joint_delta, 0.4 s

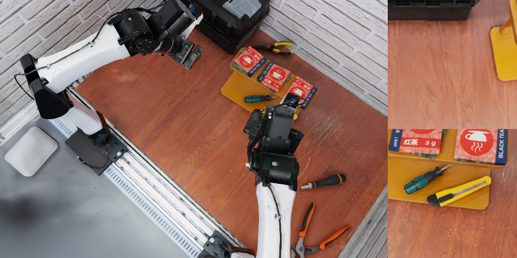R joints 33 81 78 -46 14 13, 348 -129 248, 65 15 -74, 24 -97 2, 88. L joints -19 85 89 -60 -12 -16, 366 214 267, 59 1 -81, 1 -100 -1, 88. Camera 32 -116 957, 22 20 -96, 66 -75 0

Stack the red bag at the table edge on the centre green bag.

done
